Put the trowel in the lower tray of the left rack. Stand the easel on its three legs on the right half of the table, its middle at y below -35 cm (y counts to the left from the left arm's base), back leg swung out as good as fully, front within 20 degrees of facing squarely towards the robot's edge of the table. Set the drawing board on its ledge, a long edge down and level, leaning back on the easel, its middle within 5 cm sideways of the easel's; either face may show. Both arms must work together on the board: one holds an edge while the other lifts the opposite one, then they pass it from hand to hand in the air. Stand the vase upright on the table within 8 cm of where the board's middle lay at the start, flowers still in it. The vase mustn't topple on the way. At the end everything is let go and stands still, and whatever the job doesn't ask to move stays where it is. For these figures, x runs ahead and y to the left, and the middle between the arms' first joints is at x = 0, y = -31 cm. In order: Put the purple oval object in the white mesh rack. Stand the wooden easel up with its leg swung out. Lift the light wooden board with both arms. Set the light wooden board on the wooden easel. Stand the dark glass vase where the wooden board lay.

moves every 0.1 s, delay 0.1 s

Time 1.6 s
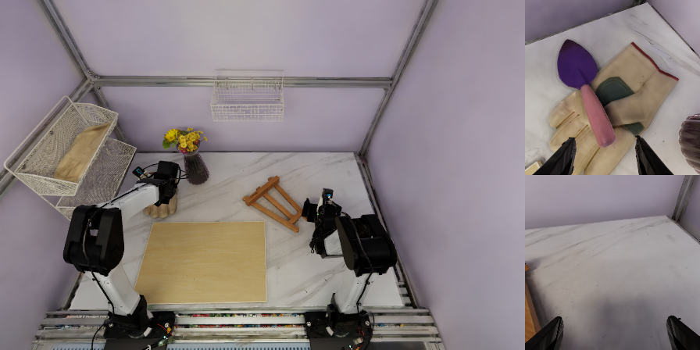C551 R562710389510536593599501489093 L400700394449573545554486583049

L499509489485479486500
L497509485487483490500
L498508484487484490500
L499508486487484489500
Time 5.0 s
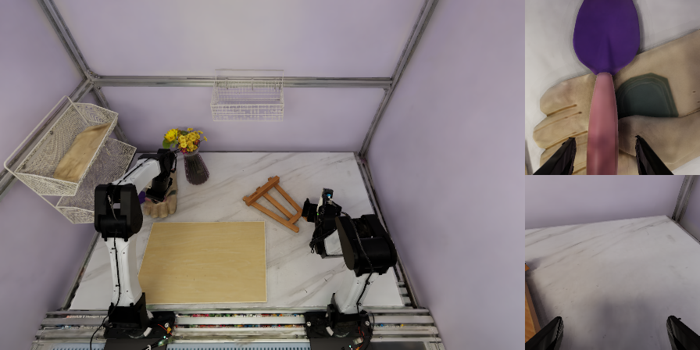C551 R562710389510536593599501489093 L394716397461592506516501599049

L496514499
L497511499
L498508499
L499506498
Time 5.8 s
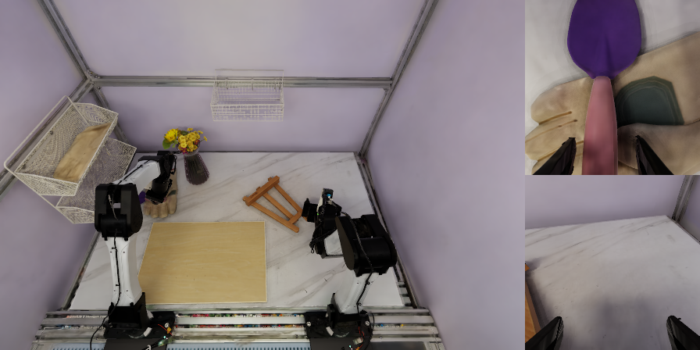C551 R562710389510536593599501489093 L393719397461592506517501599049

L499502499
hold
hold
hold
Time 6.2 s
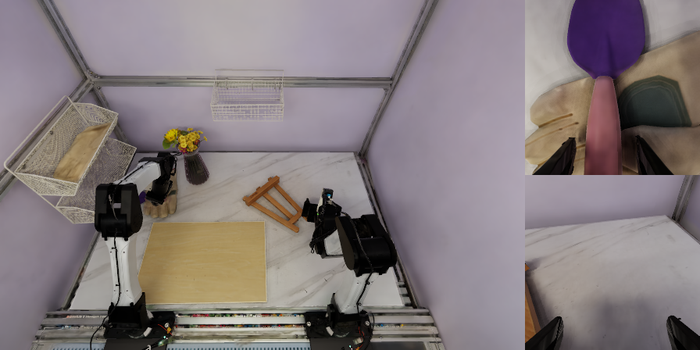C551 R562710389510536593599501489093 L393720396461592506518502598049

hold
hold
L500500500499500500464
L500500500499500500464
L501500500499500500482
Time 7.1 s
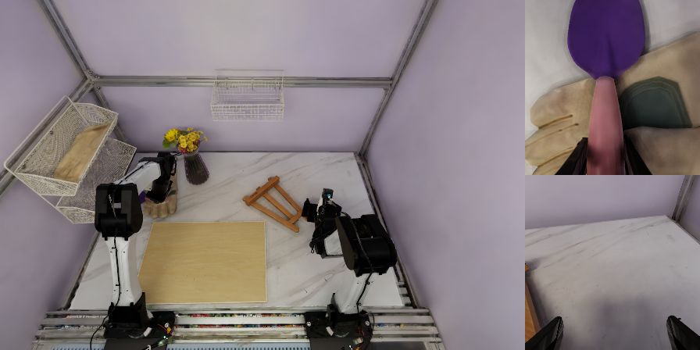C551 R562710389510536593599501489093 L392720396460592505518502598027

hold
L504487499499503501490
L508474497499505502490
L513465494497511505490
L517458493497517509490
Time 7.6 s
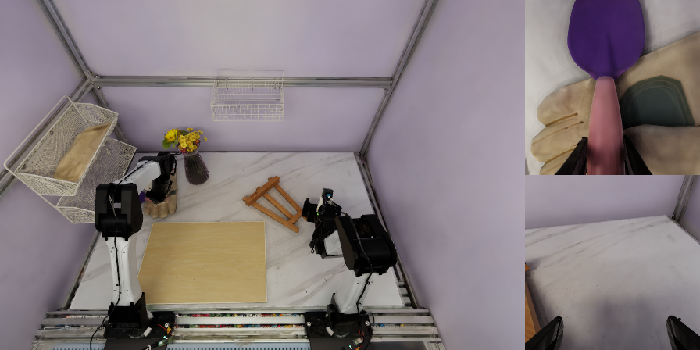C551 R562710389510536593599501489093 L393719395460591503520505598027

L520456492497522511490
L518455492498524512490
L513459490498524513490
L509464489496523514490
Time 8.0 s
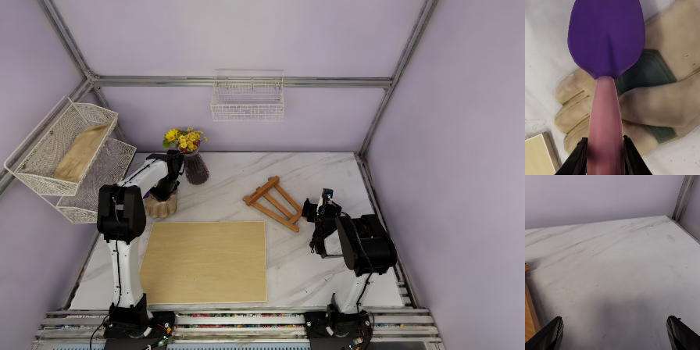C551 R562710389510536593599501489093 L400712394454589506536512592027

L506464493495523514490
L506462496495523515490
L502456499495522515490
L500451501495522516490
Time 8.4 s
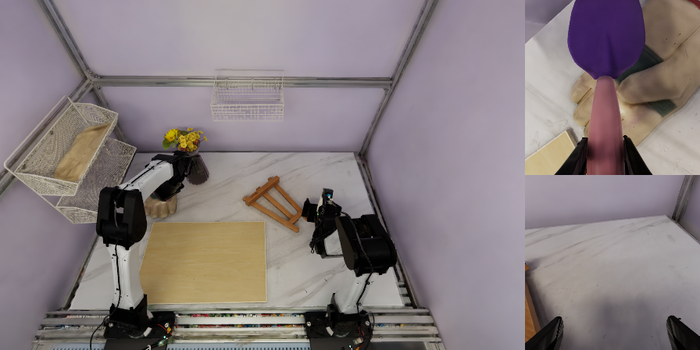C551 R562710389510536593599501489093 L404706392447584511554524580027

L495445505494521516490
L491438509494521516490
L484434509494520517490
L478435506493520519490
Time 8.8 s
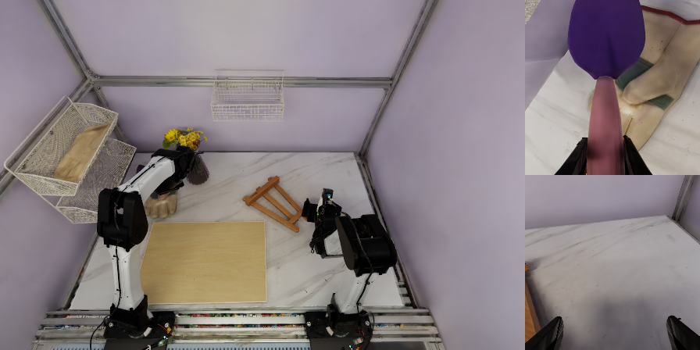C551 R562710389510536593599501489093 L404695394438577516567542562027

L466438498493518520490
L454437494494517520490
L447441491497513519490
L447449492499511517490
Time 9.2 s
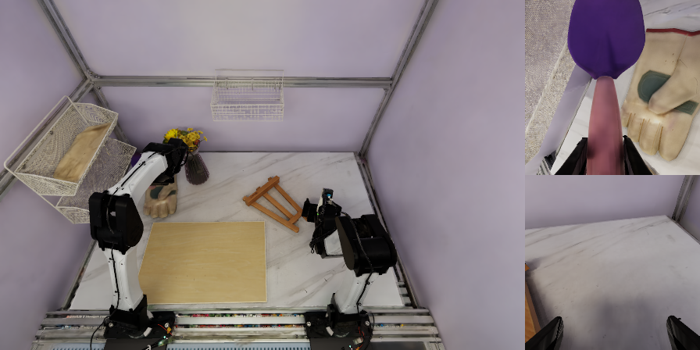C551 R562710389510536593599501489093 L395682394429568519568559543027

L453459495501510516490
L471470501503508512490
L471473502504507512490
L466473504506506513490
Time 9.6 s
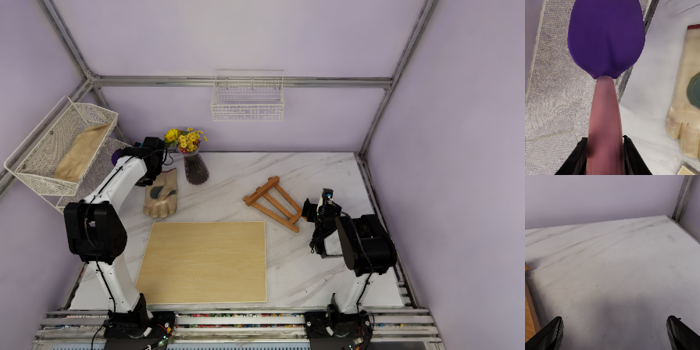C551 R562710389510536593599501489093 L382676390423561520564570532027

L465474502506505512490
L461476504506505510490
L463482506504506507490
L467492510501508502490
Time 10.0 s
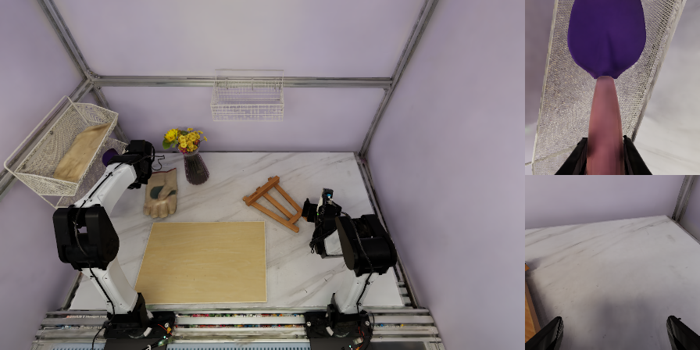C551 R562710389510536593599501489093 L370676389419555521558577524027

L472496513500508498490
L483493515503508496490
L488498517502508494490
L491501519502508493490
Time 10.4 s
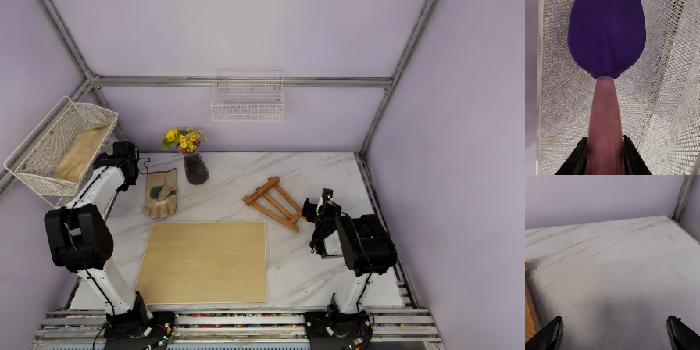C551 R562710389510536593599501489093 L361679388420557520560579515027

L491502519502507493490
L492501516502506493490
L495498514503505495490
L497498514503505495490
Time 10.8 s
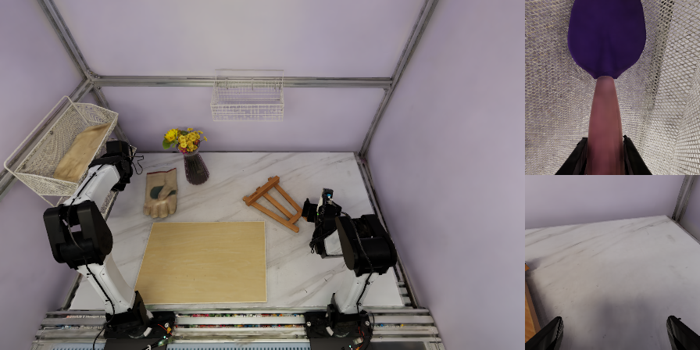C551 R562710389510536593599501489093 L357682390425563520565575508027

L498498513504504495490
L497499513503504495490
L496499512503503495490
L496501511502504495490
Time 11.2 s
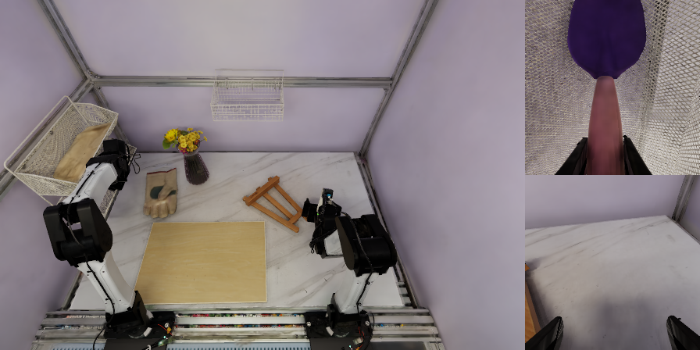C551 R562710389510536593599501489093 L356683391427566520568573505027

L499501509502503495490
L501501507502503496490
L503501507502503497490
L503501506503503497490
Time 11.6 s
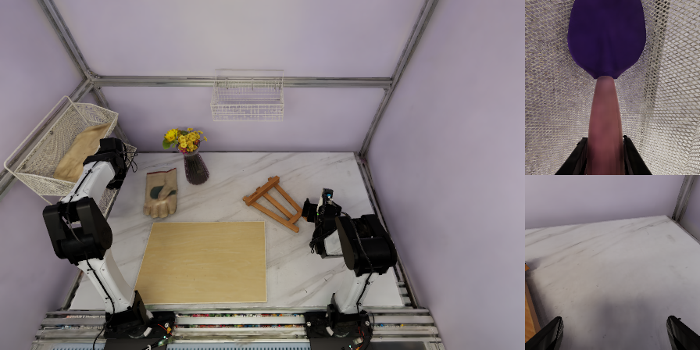C551 R562710389510536593599501489093 L354684392429567520569572505027

L503501506503503497490
L503501506503503497490
L503501506502503498490
L503500505502502498490
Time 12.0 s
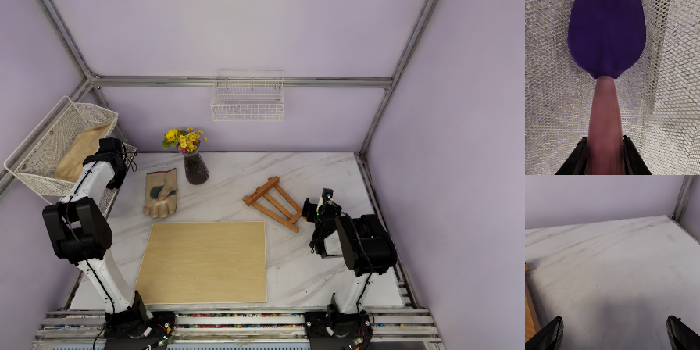C551 R562710389510536593599501489093 L354684392429568520570571505027

L503500504
L502500503
L501500502
hold
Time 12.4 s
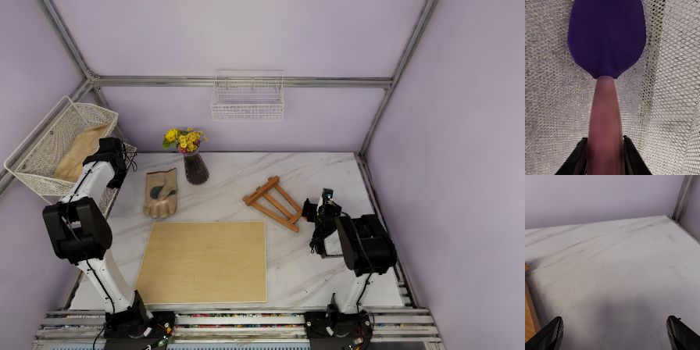C551 R562710389510536593599501489093 L355684394431568522571570505027

hold
hold
hold
R500500500500500500460 L500499499500500500514
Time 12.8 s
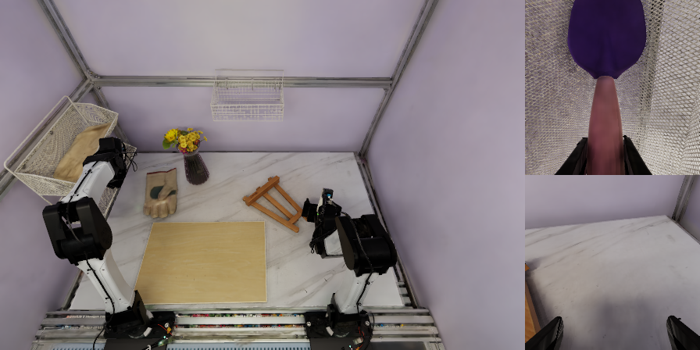C551 R562710389510536593599501489093 L355684394431569523571570504027

R500500500500500500460 L500499499500500500512
R500500500500500500477 L500499499500500500509
L498498498
L498498498
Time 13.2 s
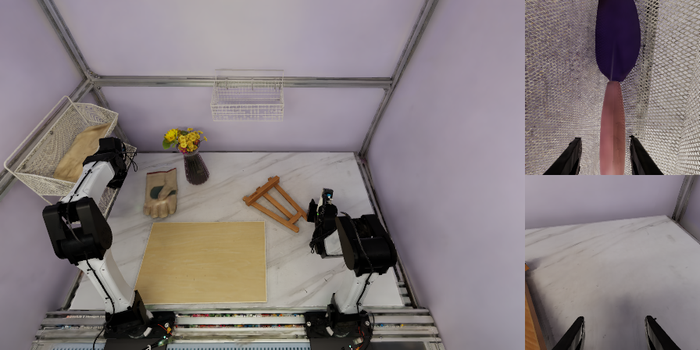C551 R562710389510536593599501489052 L356684394432570524572569503039

L498498498
L498498498
L498498498
L498498498
L498498498
L498498499
L499499499
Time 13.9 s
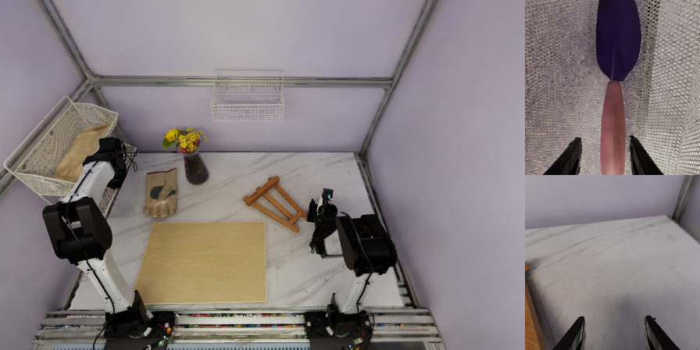C551 R562710389510536593599501489052 L355684394432570523572569503039

L506493499
L513488499
L525480500502500500500
L534471502504501499500
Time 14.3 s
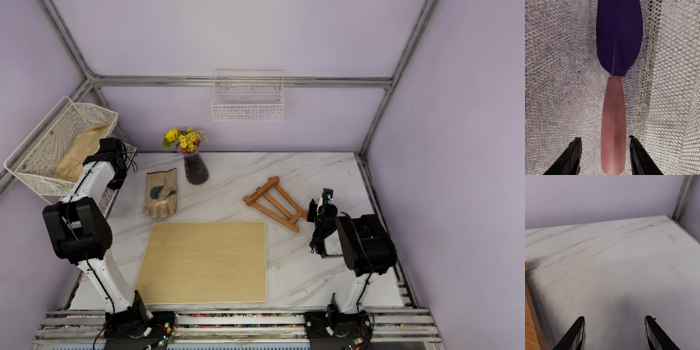C551 R562710389510536593599501489052 L355684393431569521571570503038

L545465503506502497500
L550463502507503496500
L543464498507502496500
L539465495509501495500
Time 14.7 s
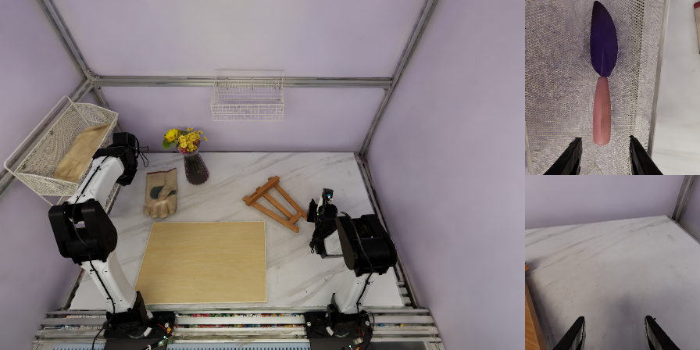C551 R562710389510536593599501489052 L368678394432569524572570502038

L539466494510501495500
L541465494511502494500
L531470497509502495500
L532471498510502495500
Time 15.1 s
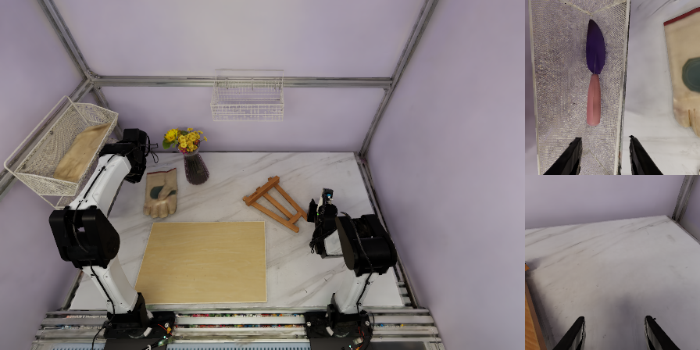C551 R562710389510536593599501489052 L380671393435570530574567504038

L536473497511502493500
L542471496513503492500
L535474497511503493500
L535475496512504491500
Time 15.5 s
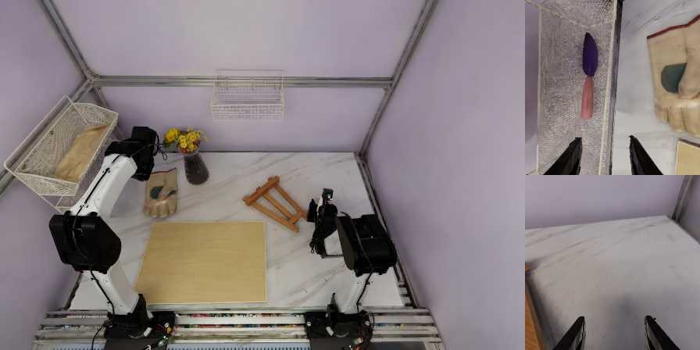C551 R562710389510536593599501489052 L390666392438570536576564506038

L537478494513505489500
L542479493513506488500
L549482489514508484500
L551486490515510481500
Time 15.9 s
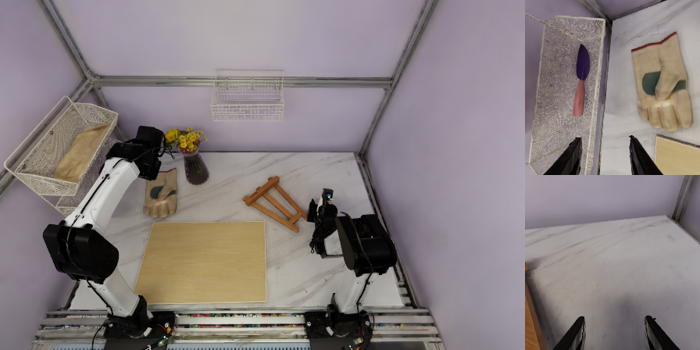C551 R562710389510536593599501489052 L400661389445570546581558508038

L537491492512507484500
L535493493513508482500
L537495494514510480500
L539500490514512477500
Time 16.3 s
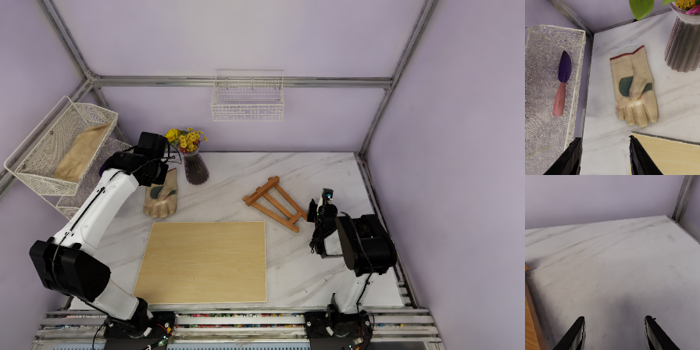C551 R562710389510536593599501489052 L410660384458572555589546507038

L541497490515514474500
L540496491515514473500
L540497492515515473500
R495498497497503501500 L539498492515516473500
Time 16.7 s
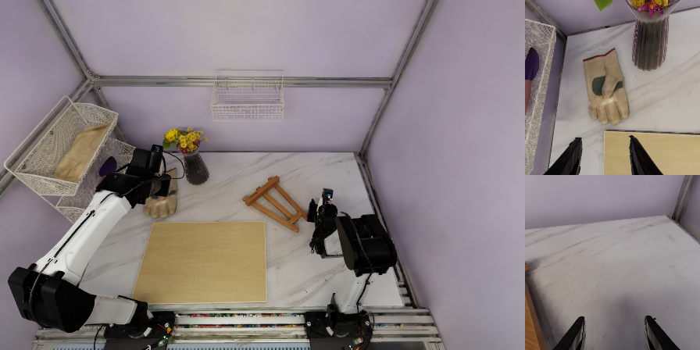C551 R562710389510536593599501489052 L418663377479573565596526501038

R490497494493506503500 L540497492515516473500
R483493490488511505500 L540495492515516473500
R478487488486516507500 L540492493516516472500
R479489485483520508500 L539491492516516472500
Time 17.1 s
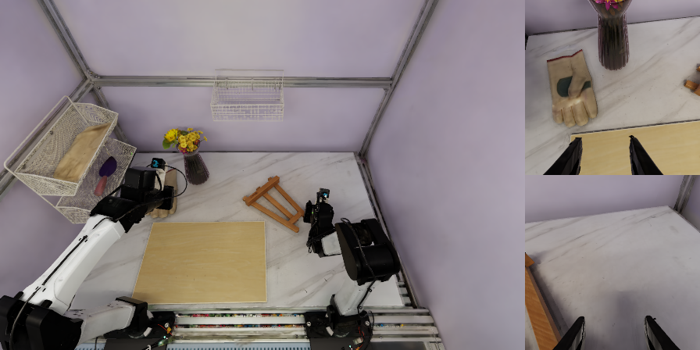C551 R557709387512543590599503486052 L427669371504570571599504490038

R483498479479522507500 L539489491516516472500
R488505474475524506500 L540487491516517473500
R489506471474524506500 L540485490517517473500
R489502469475524505500 L540485489517517473500
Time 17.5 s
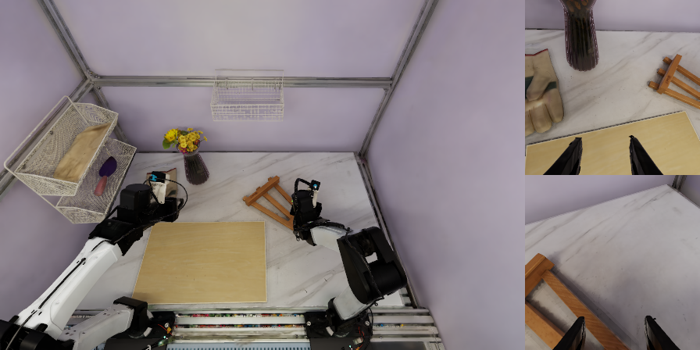C551 R548705386518555582596508473052 L433673366524562575597485481038

R489501467475524505500 L540484488517517473500
R489505465474524504500 L540482487518517473500
R491508464474523502500 L539479487518516474500
R499509468479518500500 L532475491516514479500
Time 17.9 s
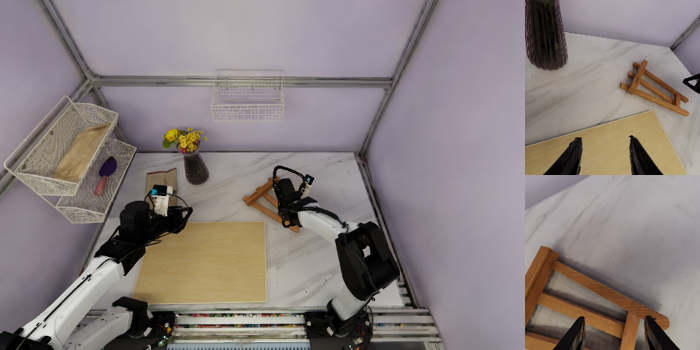C551 R538701382525574563587511452052 L442678360547546576587464468038

R500506470482516499500 L529471492516513481500
R500504473483514499500 L525470493516511483500
R494501478485512500500 L524476490514511484500
R494500480487510500500 L522478490513511486500
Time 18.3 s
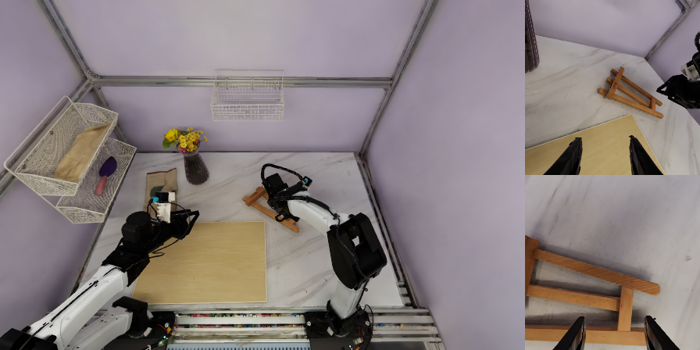C551 R535702377531583547579505439052 L448678357558532575578453459038

R499501481489508499500 L518476493512509489500
R500501482490506499500 L517477493511508490500
R499500484491506499500 L516481493510508491500
R496499486491506499500 L516485492509508491500
